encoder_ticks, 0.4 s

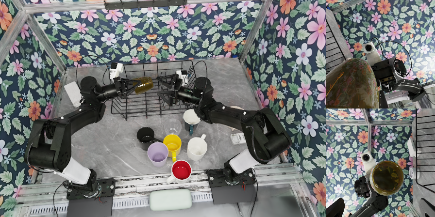R joints 26 86 42 45 -37 91, 338 -22 266, 45 90 0, 1 0 -100, 95. L joints -13 90 47 54 62 -79, 345 66 288, 23 -97 6, -35 -2 94, 6. Camera -162 -8 885, 53 -3 -85, -8 -100 -2
2348,3025,2526,2558,1627,3087,95,1896,3074,2580,2664,2759,1147,6

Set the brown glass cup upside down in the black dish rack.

2348,3025,2526,2558,1627,3087,95,1896,3067,2580,2674,2757,1141,0
